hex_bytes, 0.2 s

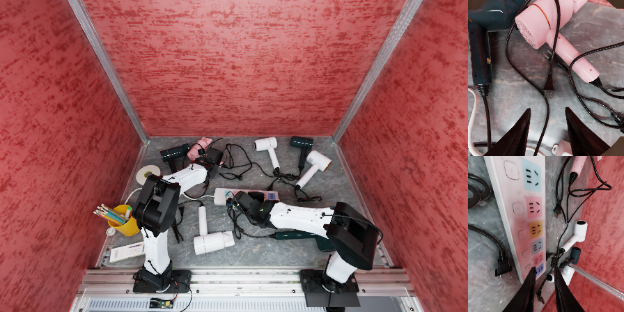R 88 782 392, 5 67 74, 4 -75 66, 27. L -136 809 530, -20 83 52, 94 2 33, 54. Camera 877, 0 78 62, 100 0 0

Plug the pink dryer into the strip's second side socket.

7F97FD8038007F37F5B9F8018088217E57FF81B708
